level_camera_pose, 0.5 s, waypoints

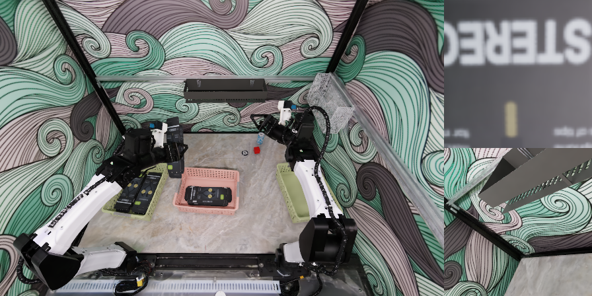R 136 489 561, -67 7 74, 53 74 41, 83. L -172 552 473, 51 47 72, 84 -45 -30, 70. Camera 883, 0 76 65, 100 1 0
R534622390433507574553574541083 L457638368551547572584455470070

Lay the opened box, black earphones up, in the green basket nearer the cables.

R562648388474548584590543504084 L434658375525575561597481484066
